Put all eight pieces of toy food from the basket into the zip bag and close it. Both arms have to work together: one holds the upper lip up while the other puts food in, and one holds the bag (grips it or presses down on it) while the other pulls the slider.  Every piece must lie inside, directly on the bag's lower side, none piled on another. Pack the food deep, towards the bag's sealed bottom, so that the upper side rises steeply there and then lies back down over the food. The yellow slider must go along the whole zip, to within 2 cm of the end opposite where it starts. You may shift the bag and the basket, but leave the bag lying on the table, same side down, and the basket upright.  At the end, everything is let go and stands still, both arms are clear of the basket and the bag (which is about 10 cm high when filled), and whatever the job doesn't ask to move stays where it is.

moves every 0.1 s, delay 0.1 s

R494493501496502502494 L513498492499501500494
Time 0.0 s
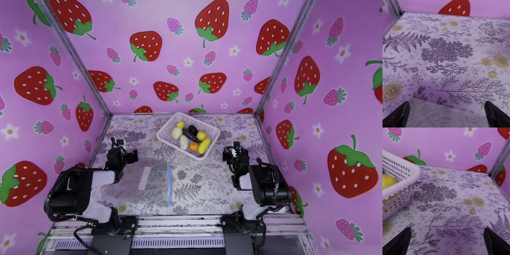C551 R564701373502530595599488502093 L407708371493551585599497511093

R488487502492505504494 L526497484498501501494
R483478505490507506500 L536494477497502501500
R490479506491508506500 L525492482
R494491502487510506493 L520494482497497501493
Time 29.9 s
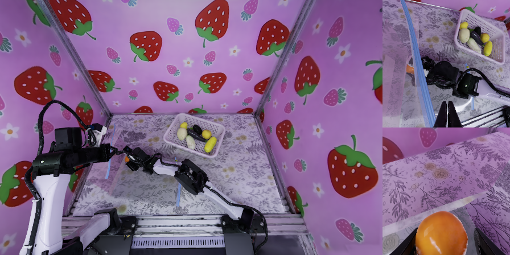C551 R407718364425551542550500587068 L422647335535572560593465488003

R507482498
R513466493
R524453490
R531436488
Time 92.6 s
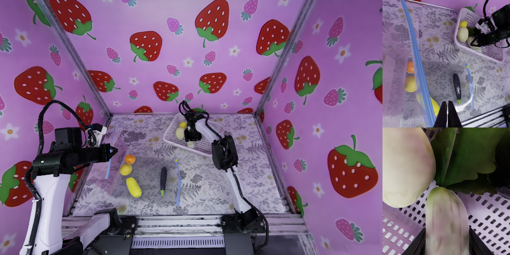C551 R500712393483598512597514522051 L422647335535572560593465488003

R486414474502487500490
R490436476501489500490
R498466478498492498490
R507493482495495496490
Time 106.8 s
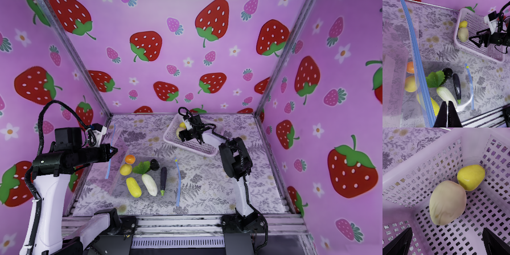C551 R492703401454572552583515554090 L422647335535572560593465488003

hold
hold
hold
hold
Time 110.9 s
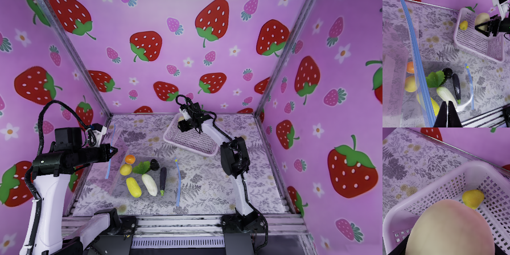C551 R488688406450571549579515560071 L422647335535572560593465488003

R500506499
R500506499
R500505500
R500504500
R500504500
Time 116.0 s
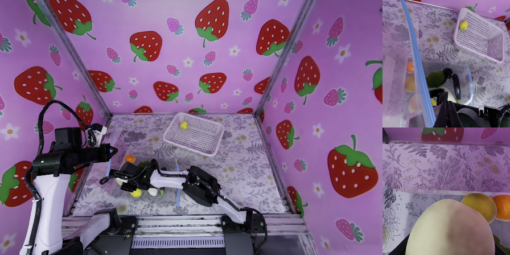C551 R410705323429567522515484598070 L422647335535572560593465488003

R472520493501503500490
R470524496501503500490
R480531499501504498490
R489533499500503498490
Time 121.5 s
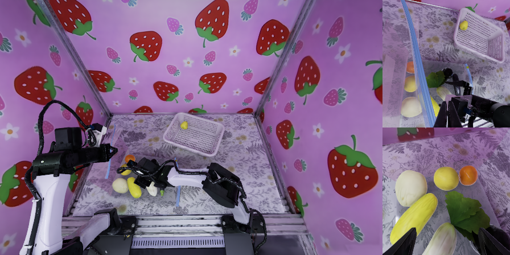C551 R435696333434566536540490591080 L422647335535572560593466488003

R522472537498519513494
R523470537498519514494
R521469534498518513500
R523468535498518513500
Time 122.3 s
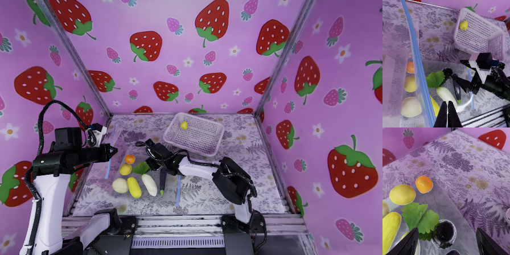C551 R450688356441559555570504571074 L422647335535572560593466488003

R524476533498518511500
R526477535499519511500
R526479536499519512500
R524478534499518512500
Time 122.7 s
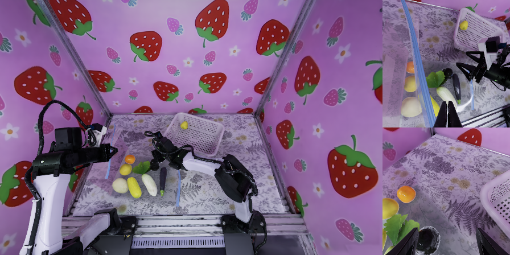C551 R458688366447559562581511558074 L422647335535572560593466488003

R524482536499518512495
R524485538500519513495
R522487537500518512500
R522494539500518512500
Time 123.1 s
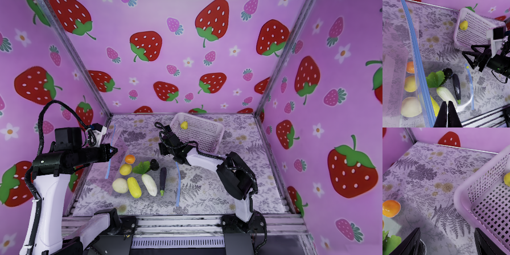C551 R467687376454558568588519543069 L422647335535572560593466488003

R521501540500518511500
R521507541500518511500
R521510541500518511500
R521509541500518511500
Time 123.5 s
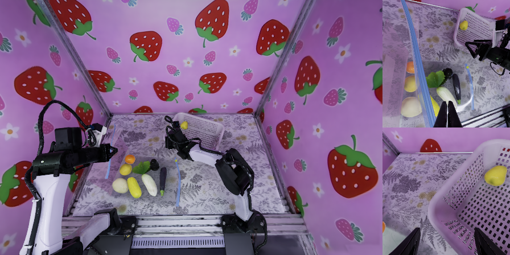C551 R475692386463558572593526527069 L422647335535572560593466488003

R521508541501518511500
R513501531502514509500
R514502531502514509500
R515504533502515509500
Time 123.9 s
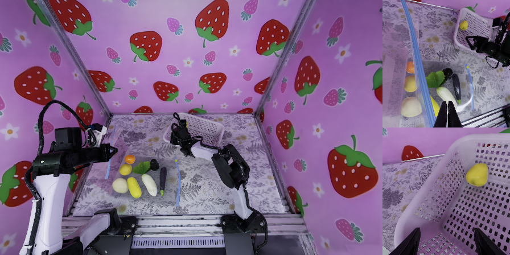C551 R481698395470558575594531513069 L422647335535572560593466488003

R518507537502516510500
R518507532501514508500
R516505528501512507500
R511501524502511507500
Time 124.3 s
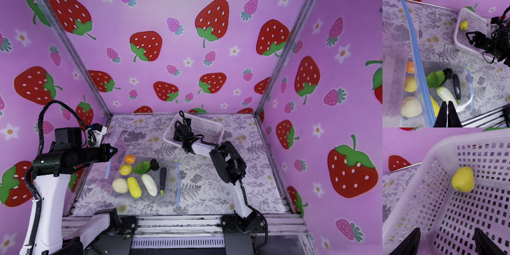C551 R486703402476559577593536502069 L422647335535572560593466488003

R509500523503510507500
R510501520502509506500
R510501519502508505500
R508499517503507504500
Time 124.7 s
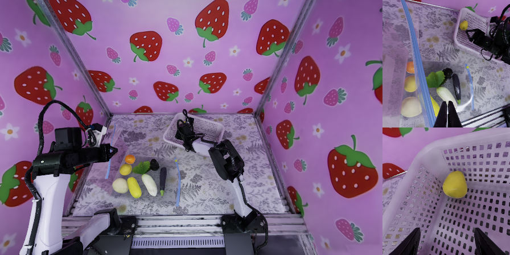C551 R489706407479559578592539495069 L422647335535572560593466488003

R506497516503507504500
R506498515503507503500
R506498515503507503500
R507499515502507503500
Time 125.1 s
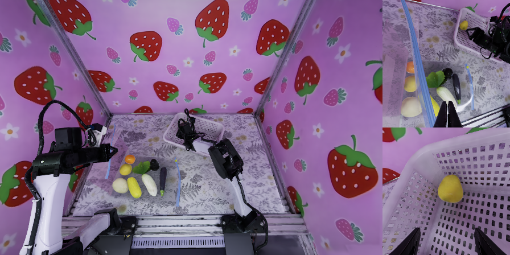C551 R490706409481558579591541492069 L422647335535572560593466488003

R507498512502506503500
R505497510502505502500
R504497507502504502500
R503497507502503501500
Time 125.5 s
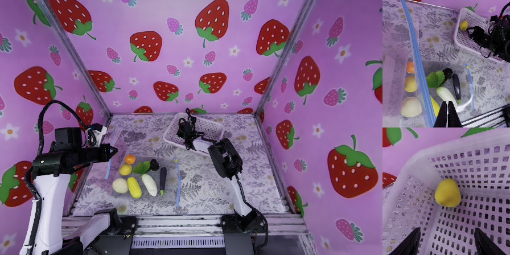C551 R491707411482558579590542489069 L422647335535572560593466488003

R503497507502503501500
R503497507502503501500
R503497506502503501500
R502498504
R501498503
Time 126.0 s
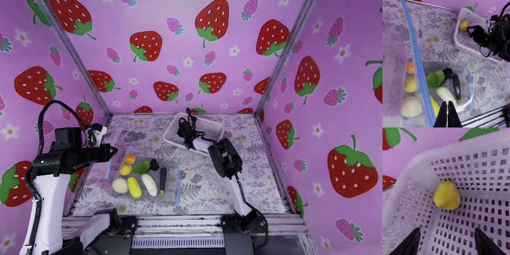C551 R492707412484558580590542488069 L422647335535572560593466488003

R499498502
R499498501
hold
hold
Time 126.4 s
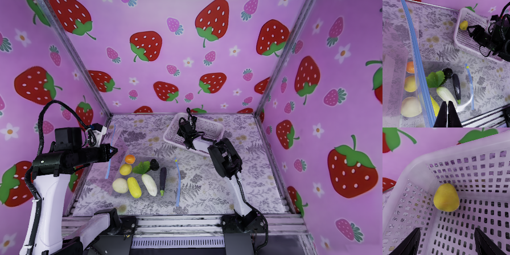C551 R492706413484557581589543487069 L422647335535572560593466488003

hold
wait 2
R497505508500506500500
R494510516500512500500
R494516523499513500500
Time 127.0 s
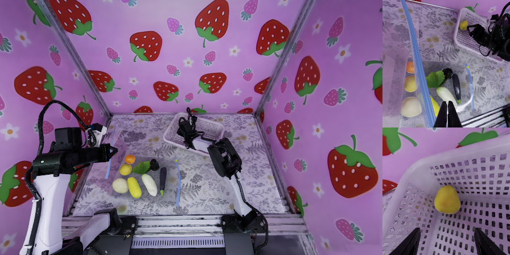C551 R492706416487554583588545484069 L422647335535572560593466488003

R497523521497510499500
R500526518496506498500
R502526519496503497500
R501525520496502497500
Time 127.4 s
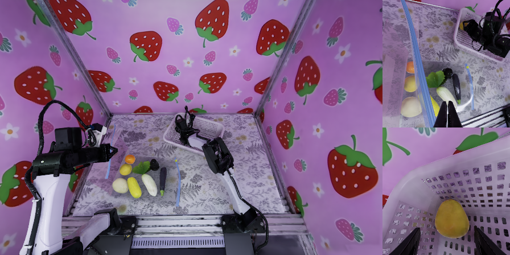C551 R489711425493554584586546478069 L422647335535572560593465488003

R503524522497501497500
R505519514496501498500
R505514505496500497500
R502509497496499497500
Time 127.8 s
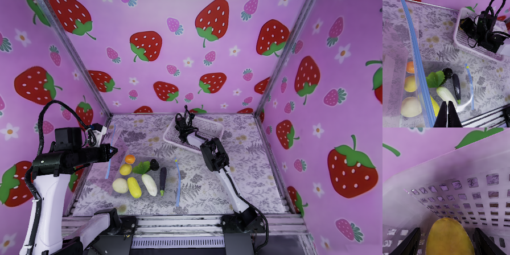C551 R490716431495554584586546476069 L422647335535572560593465488003

R499505496497498498500
R499505496497498498460
R499505495497498498460
R499505496497498498460
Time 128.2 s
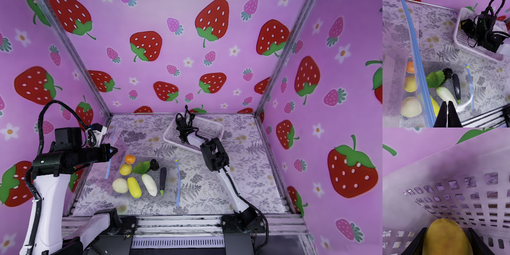C551 R490716431495554584586545476049 L422647335535572560593465488003

R499505496497498498460
R499504496498498498460
R499503497498499499460
R500488488
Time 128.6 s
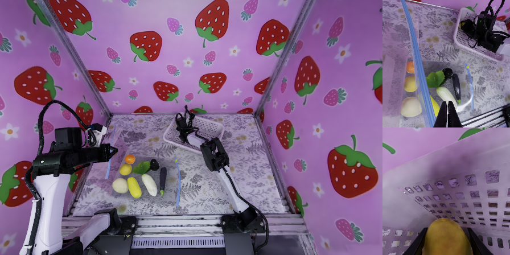C551 R490717431495555584586544476049 L422647335535572560593465488003

R502474479
R502455474
R500437474
R495416481503500503490
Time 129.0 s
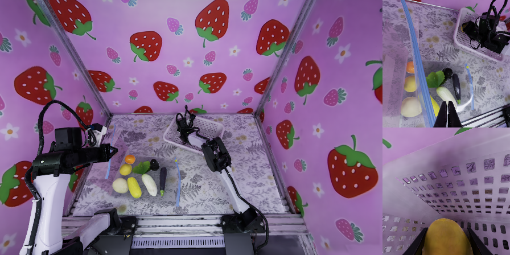C551 R492714426496559580588540474049 L422647335535572560593465488003

R496429488505501504490
R498429489504502503490
R500450494504503503490
R500463497503503503490
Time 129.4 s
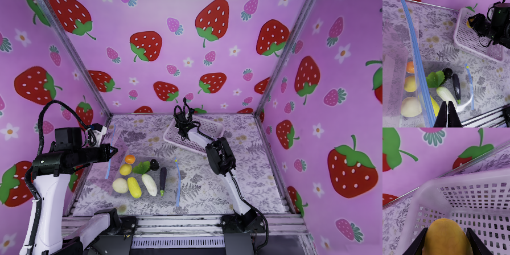C551 R490697421495560580589540476049 L422647335535572560593465488003

R501468499505503503490
R501468501506503504490
R500467503507503505490
R499466503508503505490
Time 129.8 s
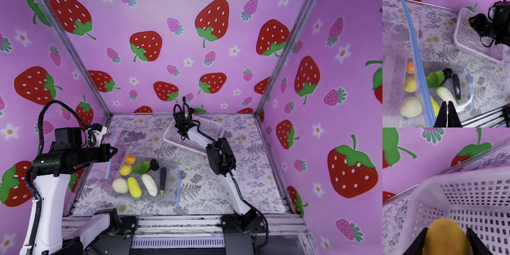C551 R490697420495562579589538475049 L422647335535572560593465488003

R500468503507503505490
R499475503506503504490
R499486503504502502490
R499497503
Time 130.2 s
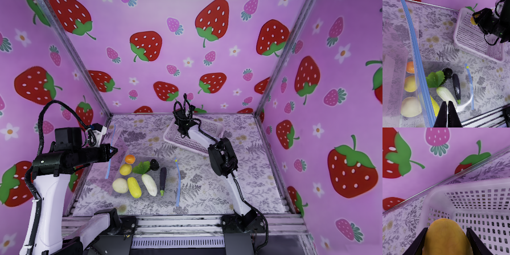C551 R490689420495557582587543475049 L422647335535572560593465488003

R499503502
R499504502
R499504501
R499505501
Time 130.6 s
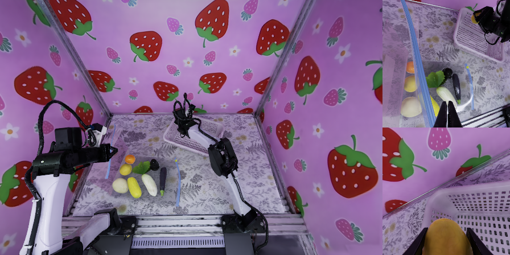C551 R490688421495556583587543475049 L422647335535572560593465488003

R499505501
R500505501
R500506500
R500508500
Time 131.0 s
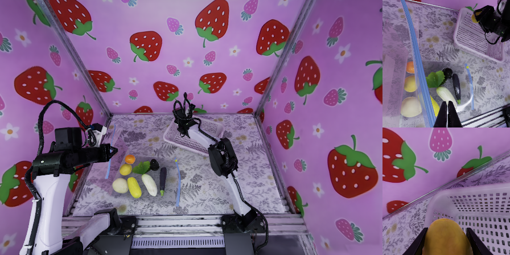C551 R490687421495555583586544476049 L422647335535572560593465488003

R500508499
R500508499
R490504492499492497490
R480500484499484495490
R471496476498477494490
R466490471498473493490
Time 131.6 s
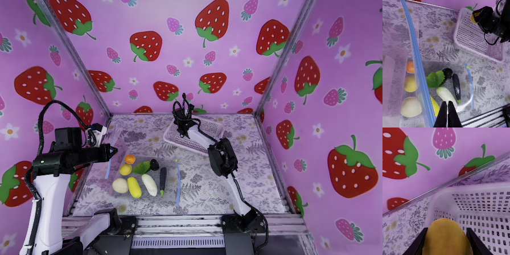C551 R486690419491557581590540482049 L422647335535572560593465488003

R465476470500471495490
R466467469501471495490
R466470467501470495490
R466478464500470494490
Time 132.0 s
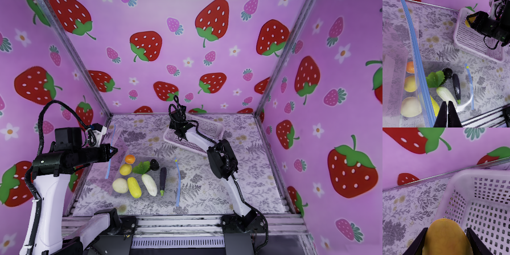C551 R477687413476558578593536502049 L422647335535572560593465488003

R464489460499470493490
R464496457498470492490
R475497465498477494490
R476498465498478495490
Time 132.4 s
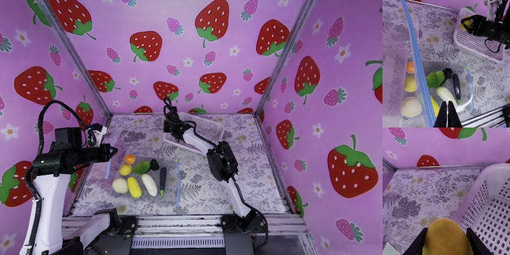C551 R464686403459560568591530529049 L422647335535572560593465488003

R476500465499478495490
R479499467499480495490
R475502463499479495490
R472506461498479495490
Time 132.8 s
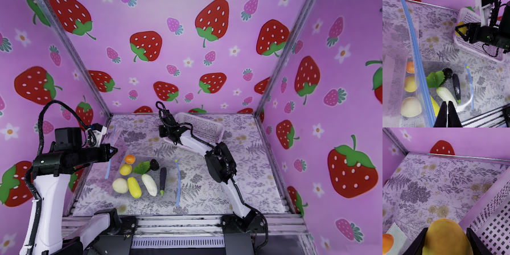C551 R458687397452562562587526541049 L422647335535572560593465488003

R474508463498480495490
R473514462498479495490
R473518462498479495490
R472524462497479494490
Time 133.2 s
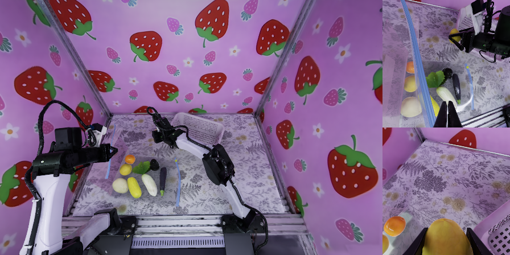C551 R448688387443563553579523557049 L422647335535572560593465488003

R471530461496479494490
R469534461496479493490
R469531462496479493490
R469524462497479495490
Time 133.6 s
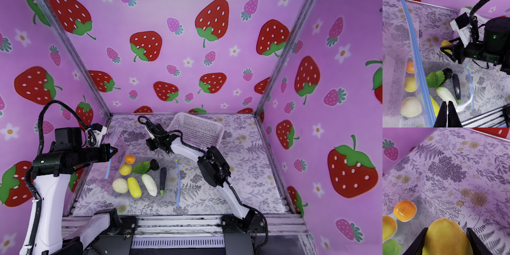C551 R438696377439568541569519570049 L422647335535572560593465488003

R470521463498479495490
R471522462497479495490
R473531471497483495490
R476540478496486496490
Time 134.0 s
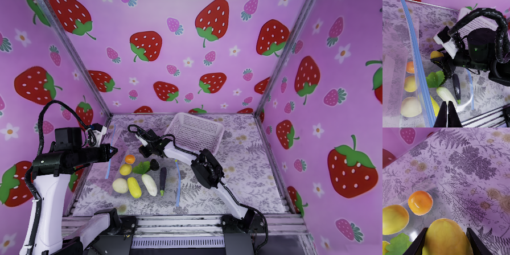C551 R429700369435569533558517580049 L422647335535572560593465488003

R479546484496489496490
R487543489496492497490
R492535491497494498490
R494521492498495500490
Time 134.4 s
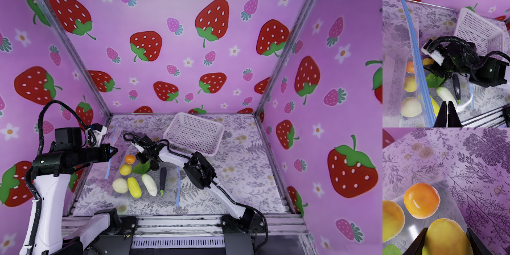C551 R423714366437573527553516583049 L422647335535572560593465488003

R493512494499496502490
R494508494499496502490
R495507494499496502490
R497507493498496501490
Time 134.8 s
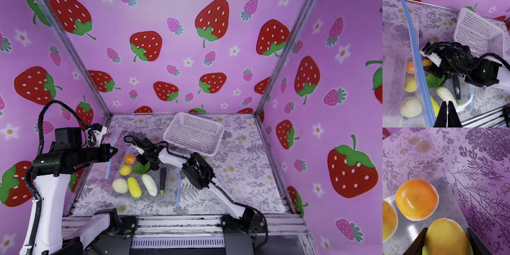C551 R422717366436572527553516584049 L422647335535572560593465488003

R498507493498496500490
R499509492497496500517
R499509492497496500517
R500508493497496500515
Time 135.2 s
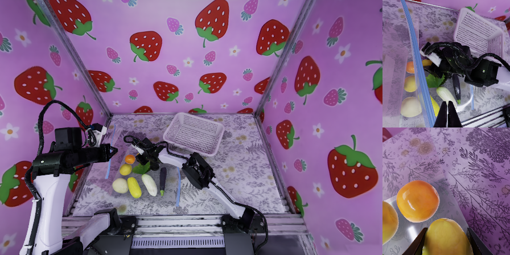C551 R422717366435571526552516584057 L422647335535572560593465488003

R500506494498497499500
R501505496
R502505498
R508485497
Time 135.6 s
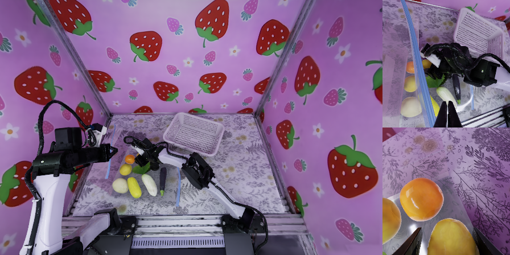C551 R421718364434571524549517585064 L422647335535572560593465488003

R514465495
R522448493
R527427494
R519428498502501503500
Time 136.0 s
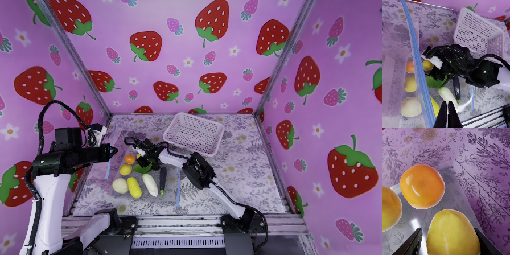C551 R426715361437575520549518585064 L422647335535572560593465488003

R522427499503501504500
R530437498
R529457497
R520467500
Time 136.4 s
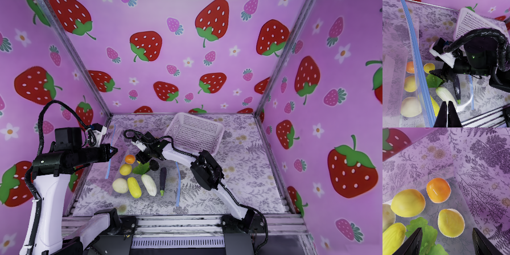C551 R431699360435573521548518586064 L422647335535572560593465488003

R511476501
R508484499
R508484500
R508483500
